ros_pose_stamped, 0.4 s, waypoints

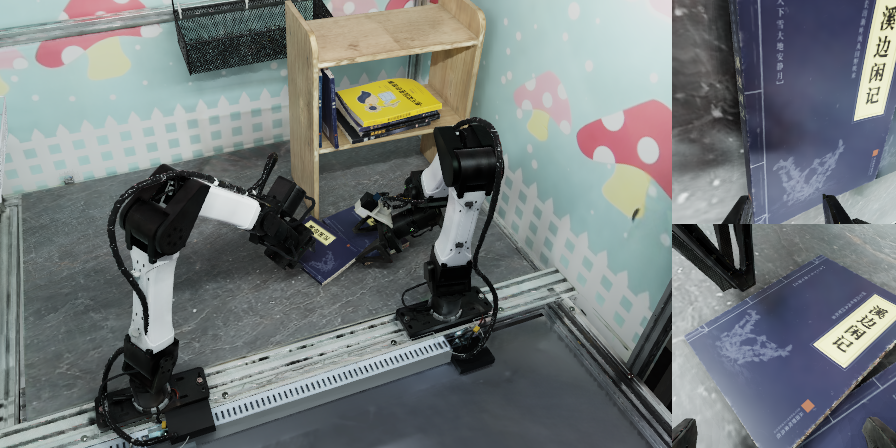R 227 -204 46, 27 82 -50, 95 -31 -1, 91. L 226 -70 49, 21 -50 -84, 32 -78 54, 36. Camera -726 236 1018, 70 -28 -66, -36 -93 1
right_pose: {position: {x: 0.2271, y: -0.2040, z: 0.0458}, orientation: {x: -0.703, y: -0.505, z: -0.405, w: 0.296}}
right_gripper: {position: 0.0910}
left_pose: {position: {x: 0.2260, y: -0.0696, z: 0.0494}, orientation: {x: 0.941, y: 0.186, z: 0.059, w: 0.276}}
left_gripper: {position: 0.0362}

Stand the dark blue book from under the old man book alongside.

right_pose: {position: {x: 0.2242, y: -0.2031, z: 0.0464}, orientation: {x: -0.704, y: -0.501, z: -0.400, w: 0.306}}
right_gripper: {position: 0.0922}
left_pose: {position: {x: 0.2247, y: -0.0643, z: 0.0439}, orientation: {x: 0.943, y: 0.195, z: 0.058, w: 0.262}}
left_gripper: {position: 0.0370}
